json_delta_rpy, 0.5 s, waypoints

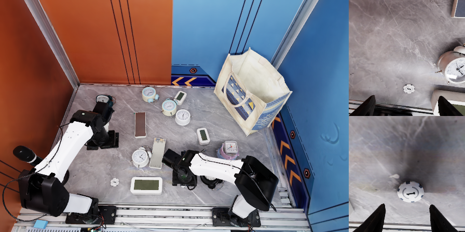R 138 -82 39, 1 1 -100, 1 -100 -1, 57. L 248 256 162, 10 2 -100, 14 -99 -1, 78. Camera -139 -19 964, 57 -2 -82, 1 -100 3

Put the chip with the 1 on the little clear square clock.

{"right": {"position": {"x": 0.8, "y": -4.3, "z": -27.3}, "rotation": {"roll": -1.1, "pitch": 0.4, "yaw": 0.2}, "grip": 0.59}, "left": {"position": {"x": 0.0, "y": 0.1, "z": 0.1}, "rotation": {"roll": 0.0, "pitch": -0.1, "yaw": -0.1}}}
